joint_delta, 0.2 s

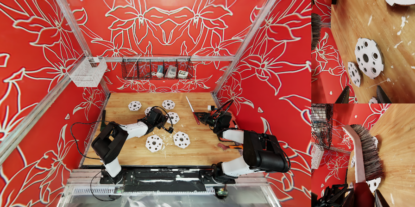R joints -11 91 32 33 -52 46, 377 -242 141, 69 67 -25, 11 -44 -89, 29. L joints -39 102 54 11 8 95, 357 -11 102, 54 -60 -59, -41 43 -81, 36. Camera -60 64 791, 64 1 -76, 0 -100 -1

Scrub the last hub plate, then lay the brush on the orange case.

R457466464463535401471 L500497497500498503501
